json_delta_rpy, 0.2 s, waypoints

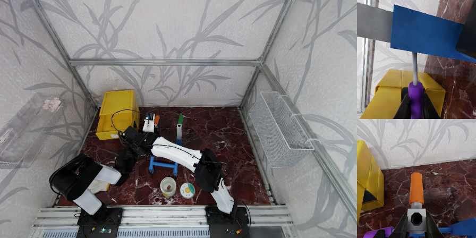R 364 57 244, 89 -15 -43, -17 -99 0, 22. L 361 136 141, 96 -24 -11, -16 -21 -97, 16. Camera -119 -61 903, 63 -1 -77, -1 -100 1

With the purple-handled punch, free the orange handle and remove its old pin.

{"right": {"position": {"x": 0.1, "y": -0.1, "z": 0.0}, "rotation": {"roll": 0.0, "pitch": -0.1, "yaw": -0.1}, "grip": 0.18}, "left": {"position": {"x": -0.1, "y": 0.0, "z": 0.1}, "grip": 0.00}}
